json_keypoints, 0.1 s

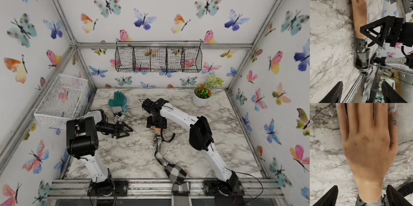R 335 48 63, 6 2 -100, -6 -100 -2, 78. L 272 215 116, 0 -91 -42, 1 -42 91, 59. Camera -122 70 881, 63 -1 -78, -1 -100 1
{"right": {"points": [328.0, 45.5, 182.8, 337.8, 96.3, 64.1, 331.6, -1.0, 62.0]}, "left": {"points": [272.7, 323.8, 166.9, 272.5, 198.4, 151.6, 271.7, 231.8, 80.4]}}

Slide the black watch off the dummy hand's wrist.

{"right": {"points": [317.8, 27.2, 210.8, 326.5, 74.4, 90.4, 305.2, -21.0, 91.2]}, "left": {"points": [272.4, 323.7, 167.0, 272.3, 198.1, 152.2, 271.5, 232.0, 80.0]}}
